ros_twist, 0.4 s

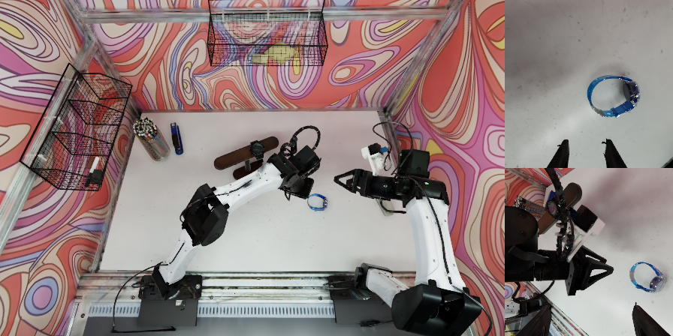R 268 -235 236, 44 68 -58, 16 -70 -69, 68. L 300 -134 92, 10 -38 -92, -45 -84 30, 30. Camera -83 19 938, 49 2 -87, 0 -100 -2

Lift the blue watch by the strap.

right_twist: {linear: {x: 0.000, y: -0.001, z: 0.000}, angular: {x: 0.00, y: 0.01, z: 0.00}}
right_gripper: {position: 0.069}
left_twist: {linear: {x: 0.004, y: -0.022, z: -0.025}, angular: {x: 0.04, y: 0.08, z: 0.07}}
left_gripper: {position: 0.029}
